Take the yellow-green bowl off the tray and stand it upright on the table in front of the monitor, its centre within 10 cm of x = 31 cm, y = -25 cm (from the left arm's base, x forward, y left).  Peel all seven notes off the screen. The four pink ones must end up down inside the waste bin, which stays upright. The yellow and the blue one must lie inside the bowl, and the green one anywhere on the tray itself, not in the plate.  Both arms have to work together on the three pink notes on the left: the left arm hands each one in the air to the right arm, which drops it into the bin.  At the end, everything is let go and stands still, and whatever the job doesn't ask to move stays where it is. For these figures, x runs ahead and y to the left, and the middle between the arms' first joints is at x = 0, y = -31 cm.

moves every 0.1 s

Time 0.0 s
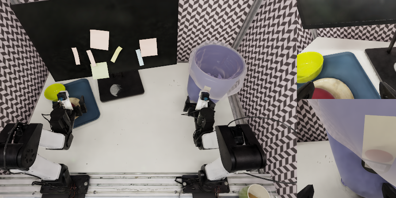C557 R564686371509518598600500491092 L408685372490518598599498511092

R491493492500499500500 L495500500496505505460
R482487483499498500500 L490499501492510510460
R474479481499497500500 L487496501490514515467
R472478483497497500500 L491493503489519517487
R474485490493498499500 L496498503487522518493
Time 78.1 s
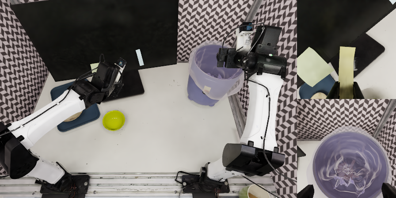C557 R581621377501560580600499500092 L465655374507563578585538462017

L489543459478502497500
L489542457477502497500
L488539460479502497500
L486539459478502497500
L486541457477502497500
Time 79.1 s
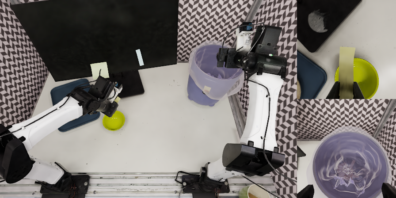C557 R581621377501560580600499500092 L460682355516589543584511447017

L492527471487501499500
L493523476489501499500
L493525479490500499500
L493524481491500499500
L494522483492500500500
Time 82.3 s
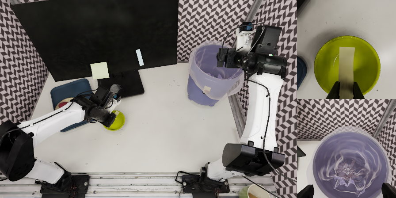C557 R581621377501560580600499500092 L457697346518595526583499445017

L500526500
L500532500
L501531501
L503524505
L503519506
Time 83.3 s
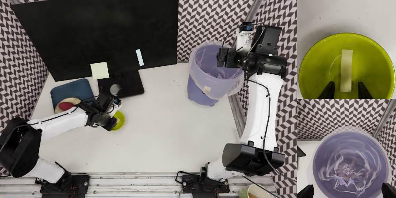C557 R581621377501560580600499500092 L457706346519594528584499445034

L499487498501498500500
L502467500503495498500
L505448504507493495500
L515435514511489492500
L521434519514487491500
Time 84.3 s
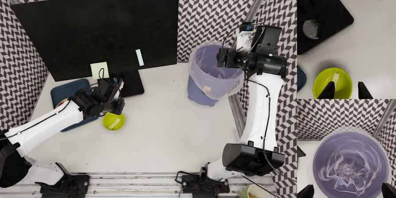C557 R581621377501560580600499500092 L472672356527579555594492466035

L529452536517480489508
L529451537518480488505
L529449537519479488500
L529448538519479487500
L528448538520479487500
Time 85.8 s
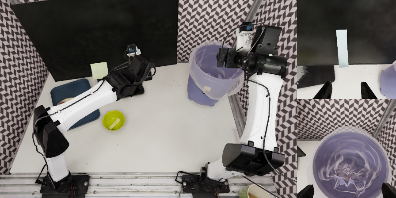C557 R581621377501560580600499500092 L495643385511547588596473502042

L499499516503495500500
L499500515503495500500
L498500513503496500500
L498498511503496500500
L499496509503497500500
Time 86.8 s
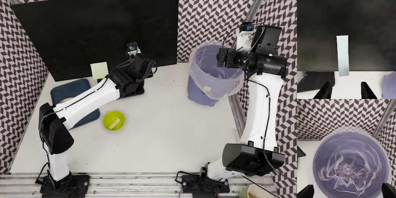C557 R581621377501560580600499500092 L495644389508546589596473506042

L499497502
hold
hold
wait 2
L500504506
L499507511499499501500
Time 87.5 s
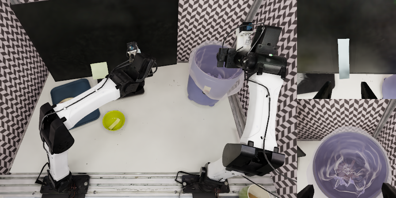C557 R581621377501560580600499500092 L494644390506544589596472507042

L499509515
L499510515498498501500
L500509513
L501507512
L500508510499499501500
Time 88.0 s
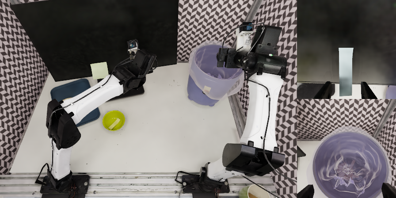C557 R581621377501560580600499500092 L494647397503544590596473511042

L501509509
L502508507
L501506507
L501503504
L501500503
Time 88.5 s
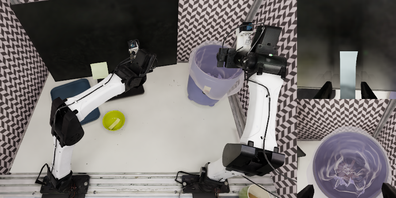C557 R581621377501560580600499500092 L493649400501545589596473512042

L502500500
L503501500
L503501500
L502501500
L502502499499501500469
L502502499499501500469
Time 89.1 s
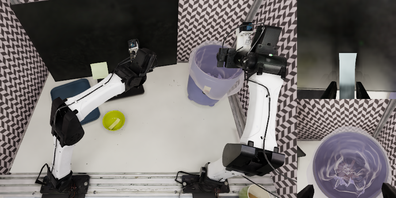C557 R581621377501560580600499500092 L494649400501545589596473512023

L502501499499501500483
L500502499499500501494
L500502499499500501494
L500502499499500501494
L500502499499500500504
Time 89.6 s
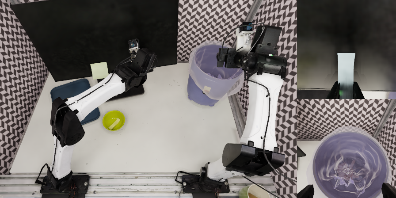C557 R581621377501560580600499500092 L494649400502545589596473512017

hold
L499499497
L499496494
L498490489500501499500
L496484485501502498500
L489483474496505501500
L485482464491509503500
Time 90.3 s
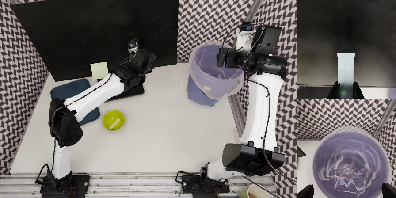C557 R581621377501560580600499500092 L493649398503548588596475510017

L480489457487512506500
L477500455485514507500
L482508466487511507500
L482518469486512507500
L481524469485513508500
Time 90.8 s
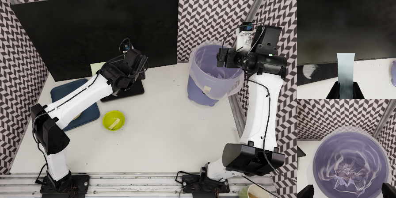C557 R581621377501560580600499500092 L487650385511562578599483500017

L481519473487511507500
L480515471488511506500
L480514470487513505500
L482513472489511505500
L480515471488512505500
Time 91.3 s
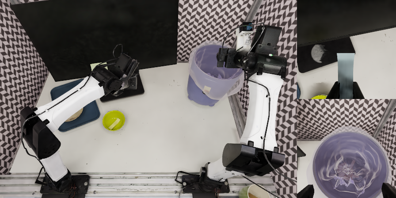C557 R581621377501560580600499500092 L480659377514575564599491490017

L480519469486513506500
L482516472488511505500
L480517471487511506500
L479519467486513506500
L481515471489511505500
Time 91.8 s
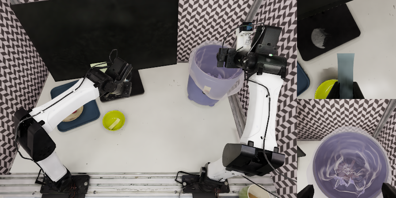C557 R581621377501560580600499500092 L474668368514586548597496478017

L479517469488512506500
L479518467487513506500
L482515471488511505500
L480518469487512506500
L479520467486513506500
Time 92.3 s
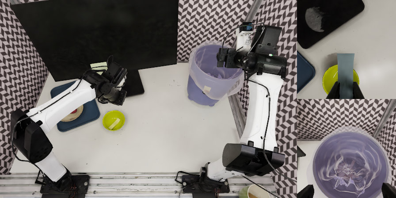C557 R581621377501560580600499500092 L468676360512594532594500465017

L480518470488511506500
L480521470487511506500
L481521471487512505500
L482522472488511505500
L484522475489509505500
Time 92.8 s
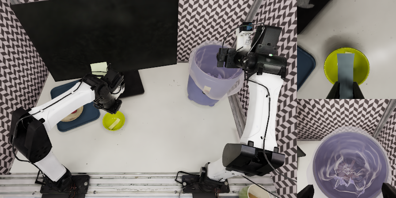C557 R581621377501560580600499500092 L461685352507598516589501454017

L489521480492508503500
L491520484493506503500
L492519487494505502500
L494516490495503501500
L495516491495503501500
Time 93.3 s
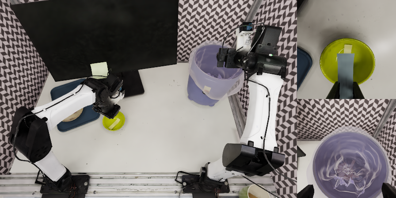C557 R581621377501560580600499500092 L459691348505599510585501448017

L495515491495502502500
L496515491495502502500
L495515490495502502500
L495514490496502501500
L495511491496501501500
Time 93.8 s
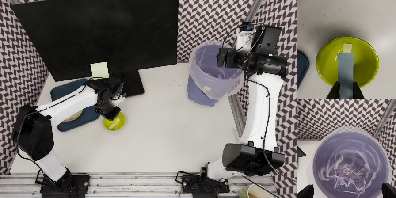C557 R581621377501560580600499500092 L458695348504600506584500446017

L496508492497501500500
L497506493
L497505493
L496505493
L496505492497500501500
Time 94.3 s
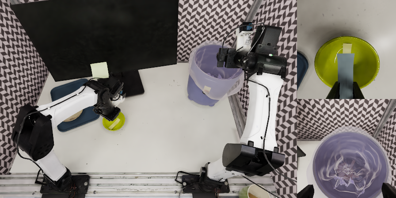C557 R581621377501560580600499500092 L458696347504600506584500445017

L496504493
L498502495
L499500497
hold
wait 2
L500510500
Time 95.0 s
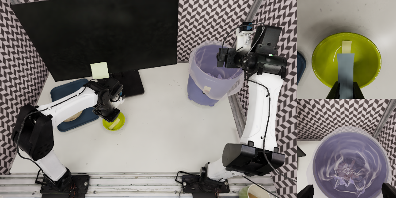C557 R581621377501560580600499500092 L458697346503600504584499445017

L501522501
L501526502
L503525505
L505519507
L504516507
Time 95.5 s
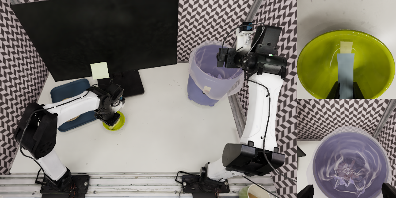C557 R581621377501560580600499500092 L457705345502600502584499445017

L504510506502500499518
L503506505501500499518
L502504504501500499512
L502503503
L501492503502499499500
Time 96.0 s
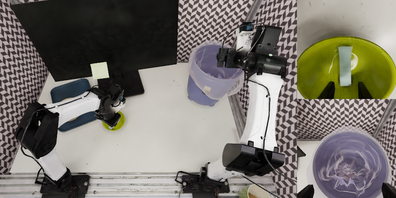C557 R581621377501560580600499500092 L458706345504600504584499445034

L500481503503498499500
L498462506508495497500
L498444511515492495500
L497437518521489492500
L495442521524488492500
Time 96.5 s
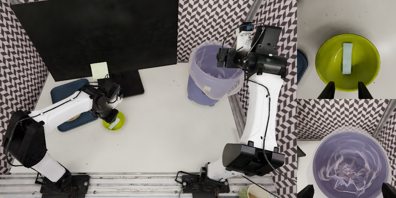C557 R581621377501560580600499500092 L457693347509598515586500450034

L492455522523487492500
L492465524523486493500
L491470525524485492500
L492471527525485492500
L493468530527485491540
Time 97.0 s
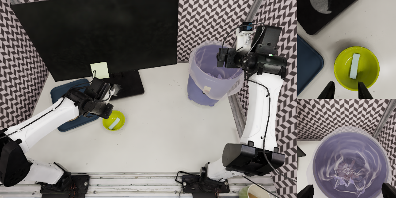C557 R581621377501560580600499500092 L454683352514591540592502462043

L493465532528485490540
L493463532529485490540
L493461532529484489519
L493459532529484489510
L493458532530484488500
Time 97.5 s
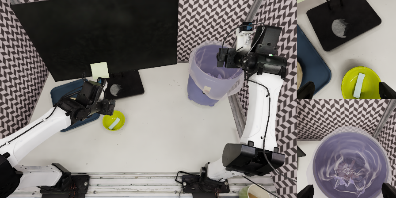C557 R581621377501560580600499500092 L452675359514575564597502476091

L493457531530484488500
L492456531530484488500
L492454533531484488500
L491453534531484488500
L491457534528485489500
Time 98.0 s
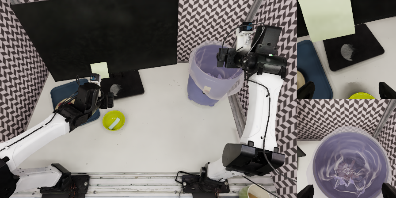C557 R581621377501560580600499500092 L449667368510554583599497490091

L491461532524486490500
L492469529519487492500
L493477525515489494500
L494480519512491495500
L495481516510493495500
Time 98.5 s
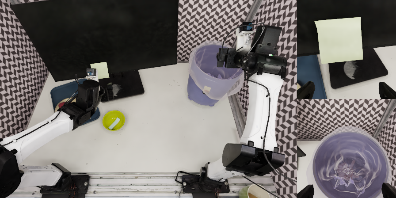C557 R581621377501560580600499500092 L448663376503542591600494499091

L496482515509494496500
L496484516508494496500
L496484516507494497500
L497482516507494497500
L498478514508495496500
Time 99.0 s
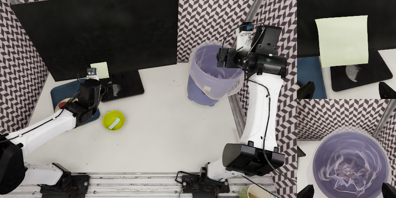C557 R581621377501560580600499500092 L447665378500542591600495502091

L498475512509496496500
L498476509508496496500
L499476509508496496500
L499477508508496496500
L499477508508496496500
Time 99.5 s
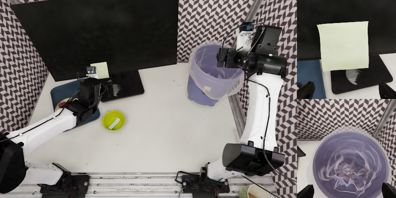C557 R581621377501560580600499500092 L446663380499540592600493504091

L499481507507497496500
L500487505505498497500
L500494502
hold
hold
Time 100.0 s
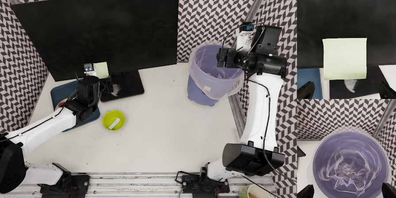C557 R581621377501560580600499500092 L446658381498535594599490506091

hold
L501502500
L501502500
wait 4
L500502505499500501500
L499504511498499501500
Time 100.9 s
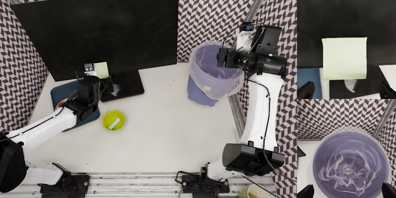C557 R581621377501560580600499500092 L446659382498535594599490506091

L498505515498498501500
L497506515498498501500
L497506513498498501500
L498505512
L498504511498499501500
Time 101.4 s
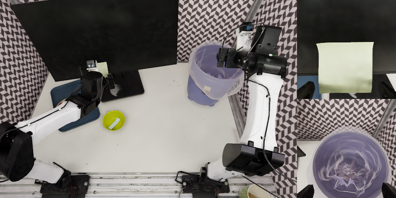C557 R581621377501560580600499500092 L446661388495537593599492509091

L498503511
L499503509499499501500
L499504508
L499504505
L498502503
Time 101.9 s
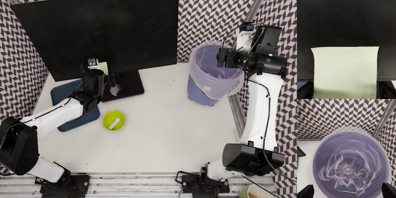C557 R581621377501560580600499500092 L446663391493538592599492511091

L498500501
hold
hold
hold
L500499501500500500476
L500499501500500500476
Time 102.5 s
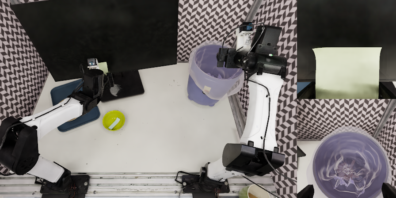C557 R581621377501560580600499500092 L445663391493538592599492511078

L501499500500501500486
L500499500500500500493
L500499500500500500494
L500499500500500500494
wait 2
L500496498
L500493495501501500490
L501488489502501499490
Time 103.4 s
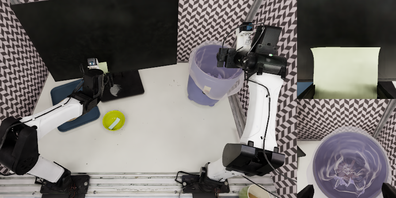C557 R581621377501560580600499500092 L445663391493539592599492511074

L501482484504502498504
L498482474498500497500
L495489466491498497500
L493511464482496497490
L490526466476494497490
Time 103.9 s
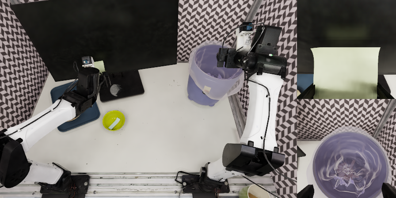C557 R581621377501560580600499500092 L444656384494542590599488512074

L485539467473493497504
L483546467471492497500
L483548467471492496500
L483547468471492496490
L484549468471492496490
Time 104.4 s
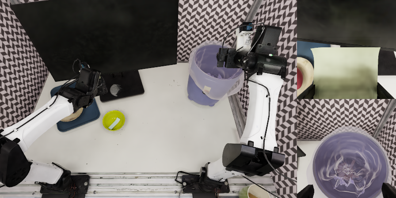C557 R581621377501560580600499500092 L439668376489567574596489524074

L485551467470493496504
L485550467470493496500
L485547467471493496500
L486548467471493496500
L488546468473493496490
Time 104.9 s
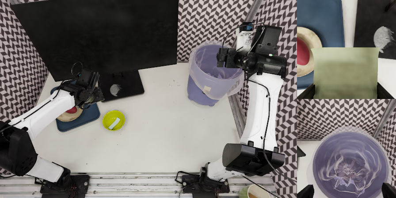C557 R581621377501560580600499500092 L433683368488587548593494535074

L491538472478494497490
L495533476483496497504
L497529480487497498500
L497529482488497499500
L496530482488497500490
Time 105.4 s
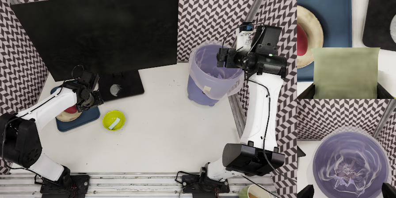C557 R581621377501560580600499500092 L431692365490593535592495540074

L495529482489498500490
L495526482491498500504
L495524483491498501500
L496523484492498501500
L496523484491498501490
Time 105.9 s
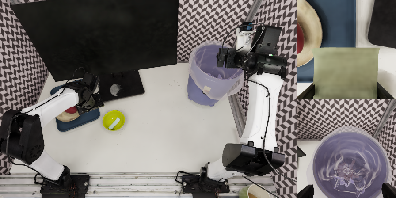C557 R581621377501560580600499500092 L431697364490595531591496541074

L495522484492498501490
L495519484492498501504
L496516484493498501500
L496514484493499501500
L496514484494499501500
L496514484493499502500
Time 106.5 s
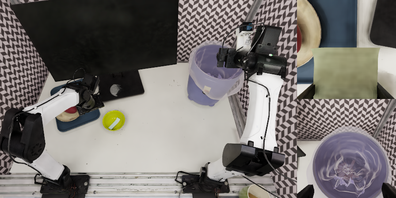C557 R581621377501560580600499500092 L431699364491595529591496541074

L496514484493499502500
L497511486494499502500
L497507489495499501500
L498504492497499501500
L499502496
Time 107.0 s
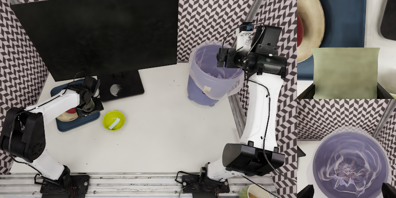C557 R581621377501560580600499500092 L430702361489596525590499543074

L500501498
hold
hold
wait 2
L500510501
L500520501501499500500
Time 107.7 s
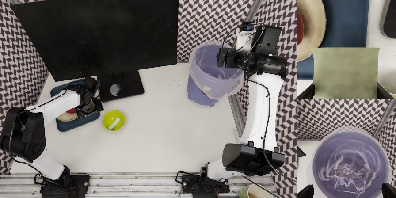C557 R581621377501560580600499500092 L429703360489597523590500543074

L500524501
L500521504
L502512508504499500500
L502507509505500499500
L502504508504500500500
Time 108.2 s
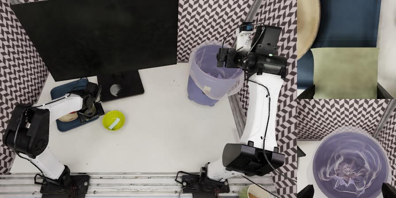C557 R581621377501560580600499500092 L429711359488597522590501544074

L500502506504500500500
L500500506503500500500
L500499505503500500490
L500498505502500500519
L500498504502500500519
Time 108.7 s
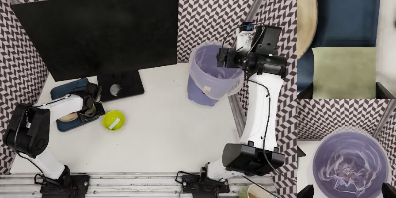C557 R581621377501560580600499500092 L429712359489597523590500544085

L500498503502500501514
L500498503
L499487500
L500475497
L500455489
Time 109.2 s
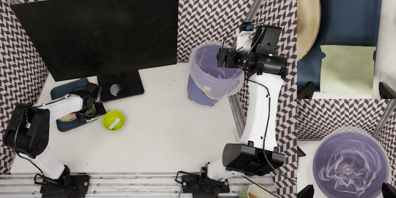C557 R581621377501560580600499500092 L429710359487597523590501544091

L502436484
L502428472
L500432459
L498457462497499501500
L496478473496499501500
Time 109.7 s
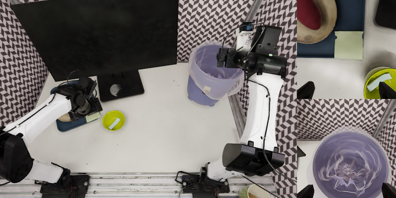C557 R581621377501560580600499500092 L430688351489595528590498543091

L496493486496499501500
L498495493
L499495496
L499494497
L500494499
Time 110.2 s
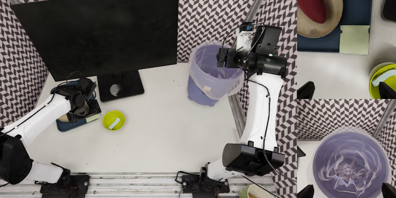C557 R581621377501560580600499500092 L429688348488596524590501544091

L501494501
L501494502
L501496501
L501498500
hold
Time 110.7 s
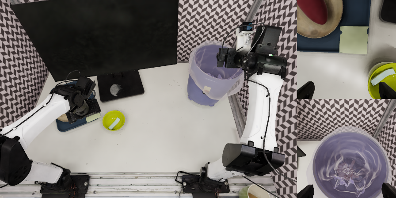C557 R581621377501560580600499500092 L429686348488596525590500544091

hold
hold
hold
hold
hold
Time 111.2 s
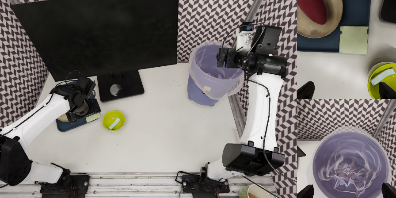C557 R581621377501560580600499500092 L429686348488596525590500544091

hold
hold
hold
hold
hold
